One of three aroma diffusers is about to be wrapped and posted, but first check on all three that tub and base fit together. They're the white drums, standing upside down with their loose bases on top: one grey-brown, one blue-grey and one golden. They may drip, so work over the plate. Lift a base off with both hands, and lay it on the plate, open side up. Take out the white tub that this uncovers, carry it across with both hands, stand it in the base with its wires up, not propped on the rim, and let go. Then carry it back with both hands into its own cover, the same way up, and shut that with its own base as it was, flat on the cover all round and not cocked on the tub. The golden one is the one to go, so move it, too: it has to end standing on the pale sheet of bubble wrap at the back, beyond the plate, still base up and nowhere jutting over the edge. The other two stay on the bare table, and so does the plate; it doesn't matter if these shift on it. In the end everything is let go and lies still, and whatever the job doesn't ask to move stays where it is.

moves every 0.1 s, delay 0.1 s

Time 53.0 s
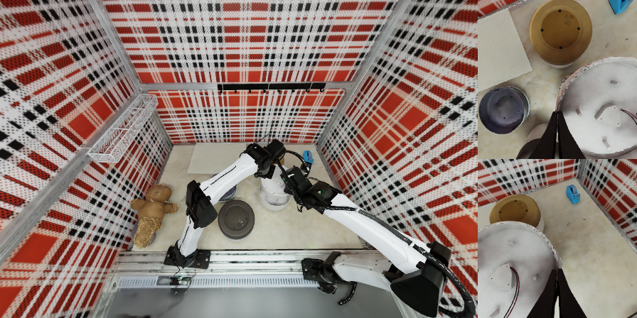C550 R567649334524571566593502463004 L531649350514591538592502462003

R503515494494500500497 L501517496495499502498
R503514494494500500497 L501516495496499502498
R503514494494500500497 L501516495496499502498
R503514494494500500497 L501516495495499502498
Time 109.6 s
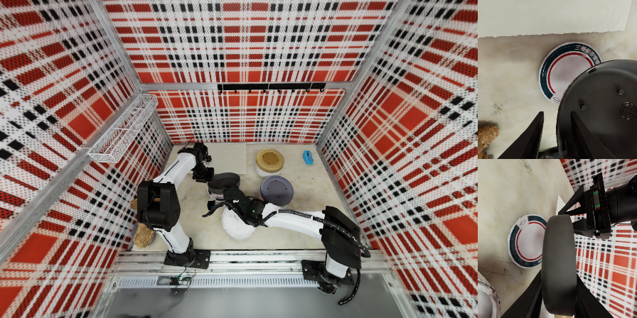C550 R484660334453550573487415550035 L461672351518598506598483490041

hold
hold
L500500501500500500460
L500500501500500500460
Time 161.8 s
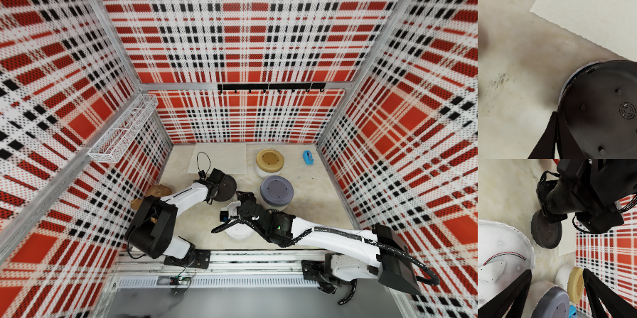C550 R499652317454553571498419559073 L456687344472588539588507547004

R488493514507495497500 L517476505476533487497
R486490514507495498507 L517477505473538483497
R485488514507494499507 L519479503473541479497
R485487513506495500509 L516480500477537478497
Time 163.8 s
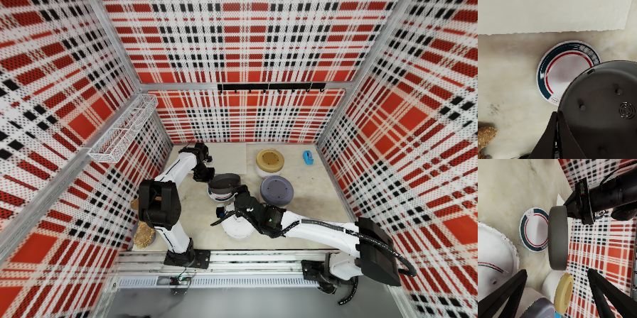C550 R495653325453550573487415550087 L462673351519598504598482491004

R499499502
R498498504
R495501509
R494504513499500500500
R492510516
R491512517
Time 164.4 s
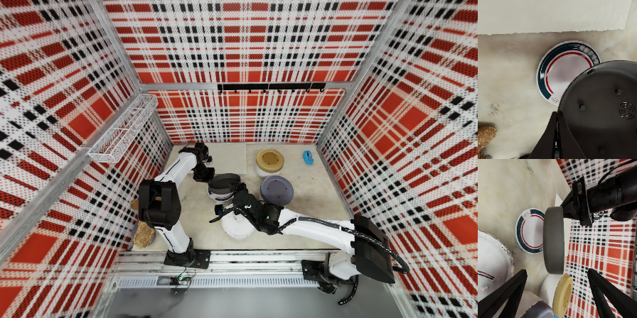C550 R493653328454550573488415550087 L462673351519598504598482491004

R490513516
R490513516
R492511512
R494510509
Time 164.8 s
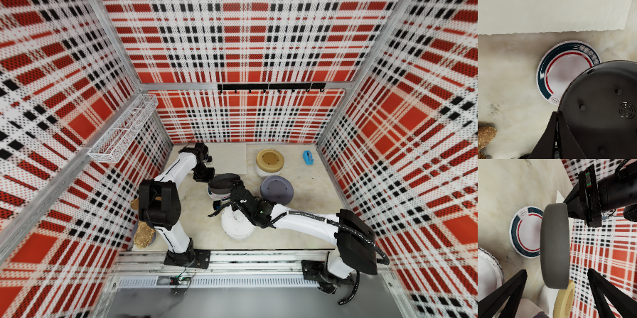C550 R490658333455551573487415551087 L462673351519598504598482491004

R496505505
R497501502
hold
hold
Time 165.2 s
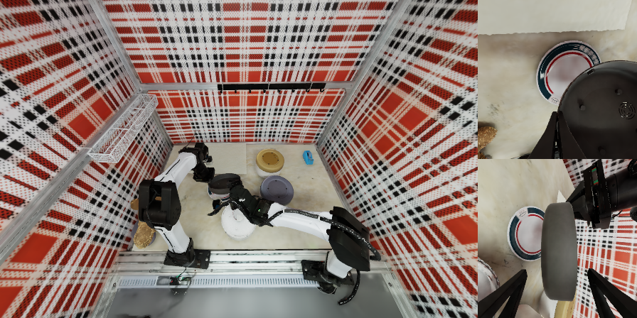C550 R489660335454551573487415551087 L462673351519598504598482491004

hold
hold
hold
R500501500500500500460
R501501500501500500460
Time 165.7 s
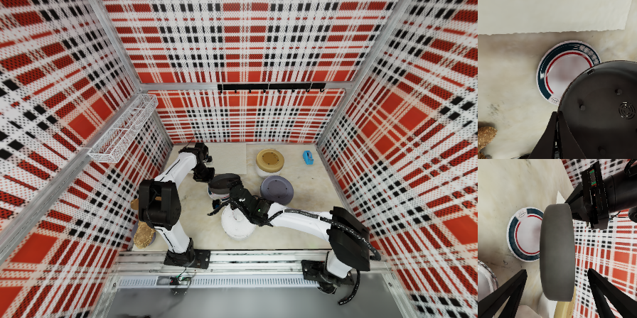C550 R489660335454550573487415551078 L462673351519598504598482491004

R501501500500500500460
R501501500500500500460
R501502500500500500461
R501500500500501500465
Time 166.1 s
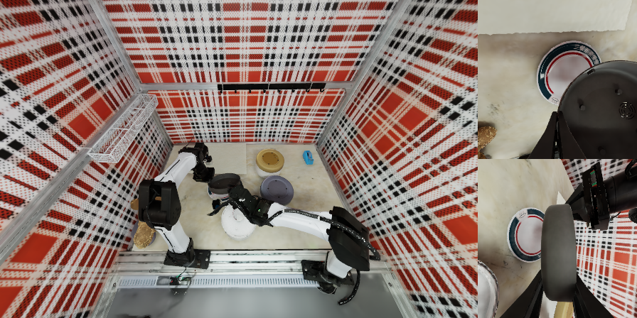C550 R489660335453550573487415551036 L461673351519598504598482491004

R501500500500501500465
R501500500500500500465 L500499499500501500527
L500498499500501500527
L499493502499501500520
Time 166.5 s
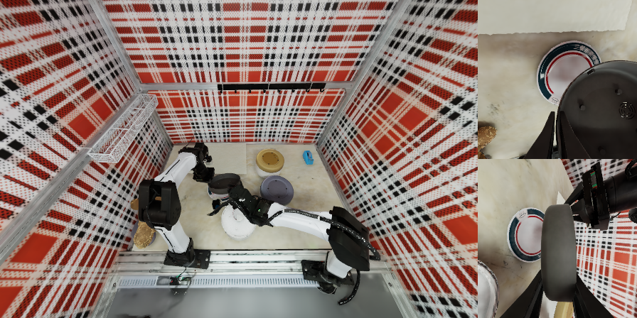C550 R489660335453550573487415551036 L461673351519598504598482491019

L498487506
L497481510
L496482511
L497488507497501501500
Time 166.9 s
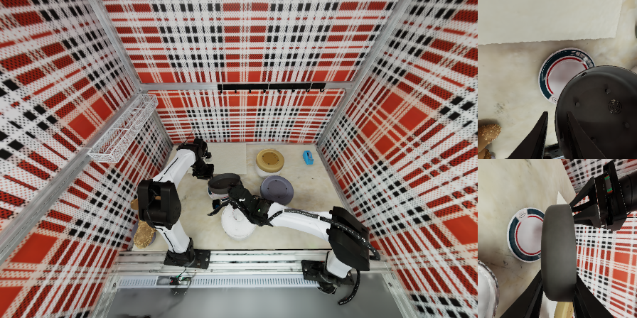C550 R489660335453550573487415551036 L461668353519598506598482491029

R500501499500501501490 L498492503497501501500
R499492496498501506490 L499496500497501500500
R497484493497502511490 L499497500497501500500
R494472486492504520490 L500493503498500499500
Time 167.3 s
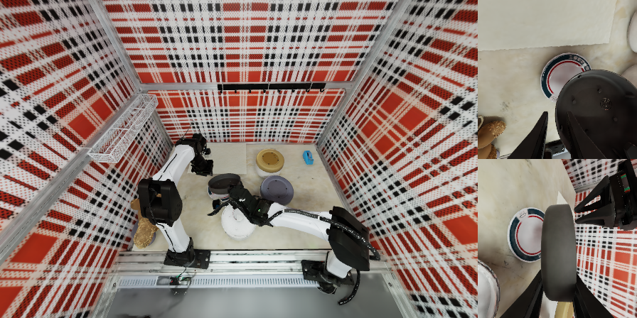C550 R489660335453551572488415552036 L461663356519598507598482491029

R491460480488506529490 L501489505
R491448473483509538490 L501485505498499498500
R490444465479510544490 L502484504498499497500
R494448463476512546490 L502487502496499497500
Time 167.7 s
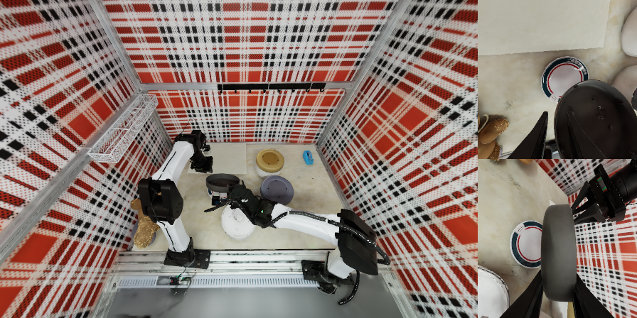C550 R487652331447546571512421560036 L461658358519598508598481491029

R498456464473513547490 L502490500495499497500
R503462468472515547490 L503494498494499498500
R506464471471516548490 L502497496494499498500
R509465474472518549490 L502499495493499498500
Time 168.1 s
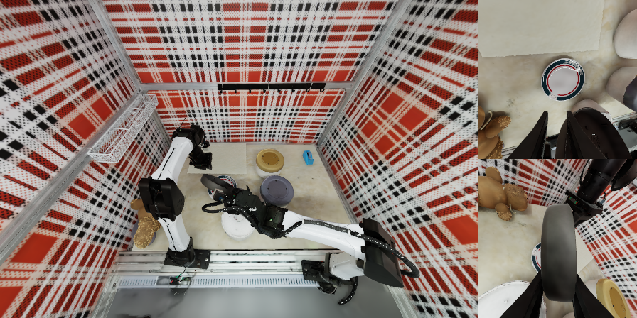C550 R487642321437539567548451573036 L461653360520598508598481492029

R512465477472519550490 L502501494493499499500
R515469480472520551490 L501504495493499499500
R517473482471520552490 L501507494493499499500
R519479484471521552490 L501509495493500499500
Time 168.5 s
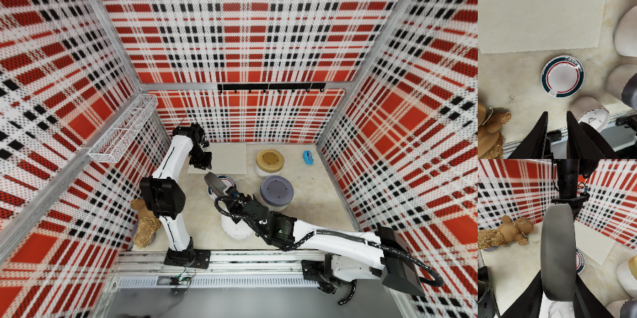C550 R490638313434532568571497570036 L461652358520598504598480492029

R520483484471520553490 L501510495493500500500
R521488484471520553490 L501511495494500500500
R523492484470520554490 L500511495495500500500
R524497483470519554490 L500512495496500500500
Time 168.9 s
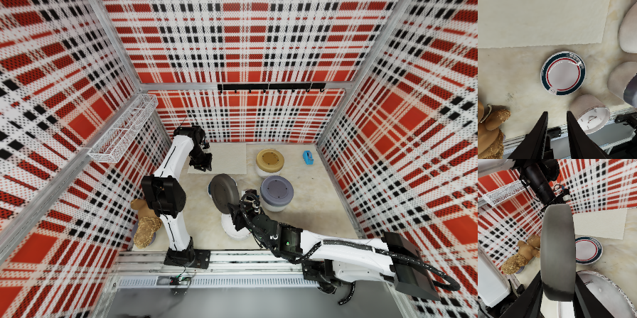C550 R495640306435525572573546550036 L461654357520598500598481493029

R526502483470519555490 L500515494496501501500
R527509482470518554490 L499516495497501501500
R528513482470517553490 L499514497
R527513483473514548490 L499513499502501501500
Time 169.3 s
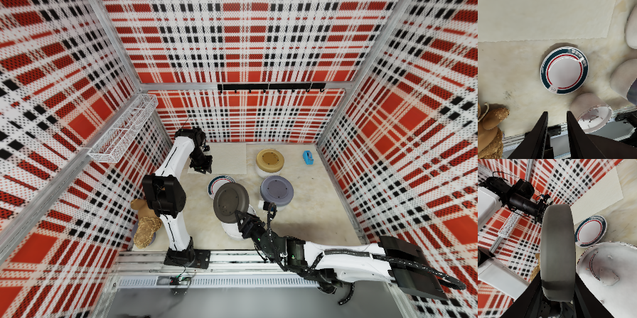C550 R501648299437520575550585519036 L460657355519598496598481494029

R525510484476512544490 L500511500504501501500
R519508488482510535490 L500509501506502500500
R514508490486507528490 L500506504508502500500
R508509495492505518490 L500505505509502500500
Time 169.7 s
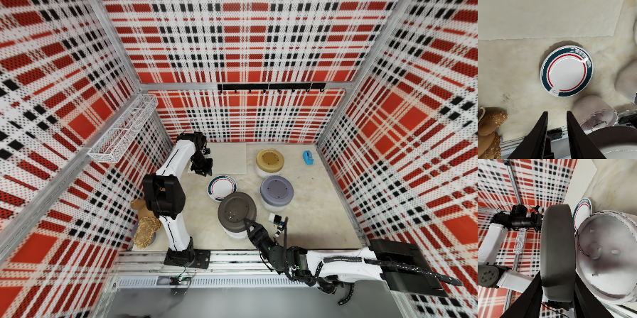C550 R508656294438516577519598494036 L460662355519598497598481494029

R505514498496504510490 L501506505508502500500
R503513499498503505490 L501505504506501500500
R502509499500502503490 L501503503505501500500
R502503499500502502490 L501500502504501500500
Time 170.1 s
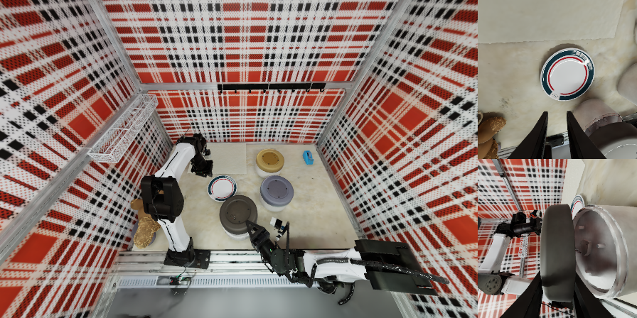C550 R509662293439515578510599489036 L460665355519598501598481493029

R502500499 L500498501503501500500
R502499499 L500497500503501500500
R502500499 L500497499
R502500499 L500497499
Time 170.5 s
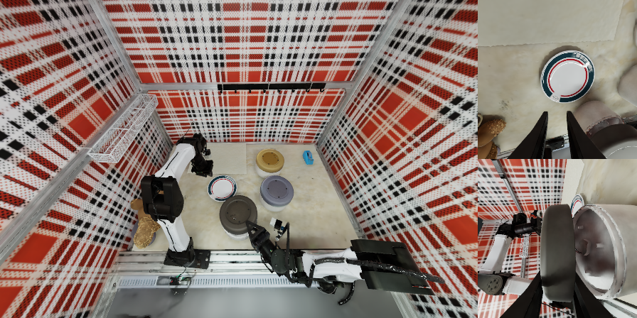C550 R509662293439514578508599488036 L460665356519598502598481492029

R502500499 L500498499
hold
hold
hold
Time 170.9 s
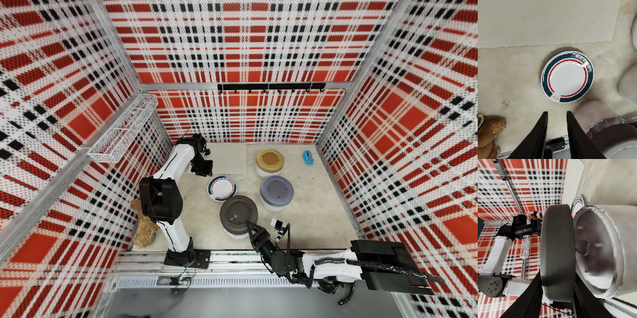C550 R510662293440514579508599489036 L460664356519598504598482491029

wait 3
R499503499
R498505499500499500490
R498511499
R499515499
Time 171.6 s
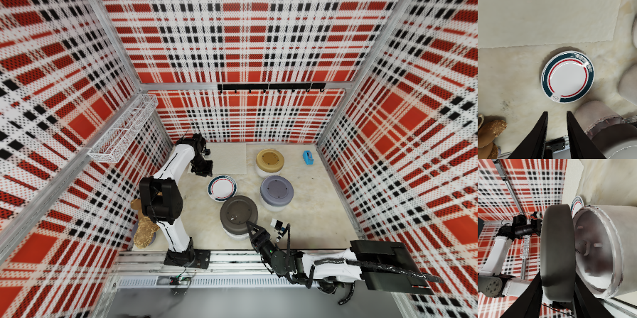C550 R510663293440514579508599489036 L460664356519598504598482491029

R499514499
R499509499
R499502499
R499500500
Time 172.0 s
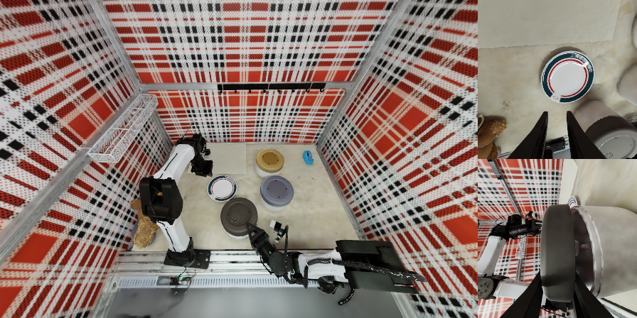C550 R510668293440515579510599488036 L460664356519598504598482491029

hold
hold
hold
hold
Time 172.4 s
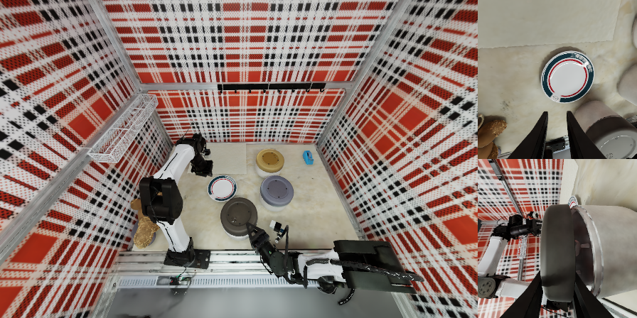C550 R510668292440514579508599489036 L460664356519598504598482491029

hold
hold
hold
hold
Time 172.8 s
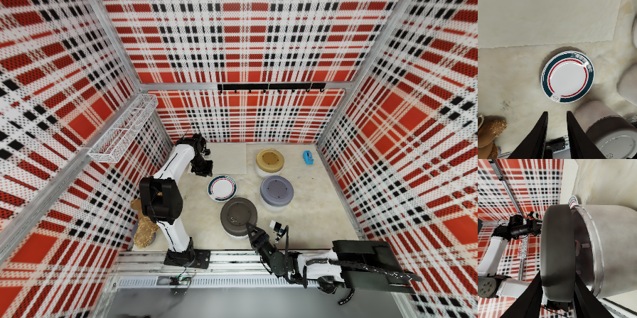C550 R510668292440514579508599489036 L460664356519598504598482491029

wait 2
R500500499
R501499498501499501490
R502500498
R502500497
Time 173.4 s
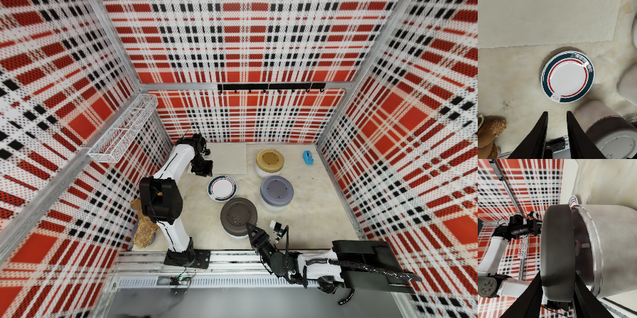C550 R510668292439513578507599489036 L460664356519598504598482491029

R501499497
R500499496
R500499496
R499499497
